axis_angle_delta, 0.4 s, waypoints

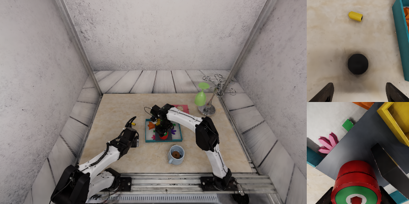R 298 1 73, -2 -2 -100, 73 -69 0, 62. L 256 227 63, 62 -1 -79, -1 -100 0, 72. Camera -144 76 886, 67 0 -74, 0 -100 0

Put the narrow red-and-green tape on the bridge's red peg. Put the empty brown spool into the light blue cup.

right position: -0.2 -0.1 -0.4; rotation: 0.83 -0.36 0.43 1.1; gripper: 2.1
left position: 0.0 0.0 0.0; rotation: 0.46 0.89 -0.01 0.1; gripper: 7.2
